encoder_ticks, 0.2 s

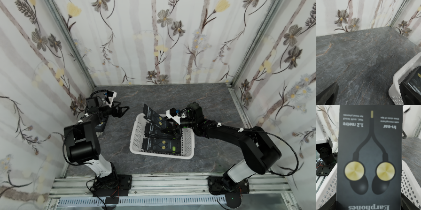R joints 35 90 46 19 -53 -15, 250 36 182, 0 97 -25, 100 -2 -8, 71. L joints 20 93 51 2 61 15, 401 287 157, 62 -71 -33, -62 -71 34, 94. Camera -155 44 883, 61 3 -79, 2 -100 -2
2444,3070,2575,2269,1449,1879,71,2275,3107,2626,2075,2739,2215,94

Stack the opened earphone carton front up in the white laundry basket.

2456,3023,2567,2131,1508,1822,60,2314,3141,2671,1947,2696,2301,95
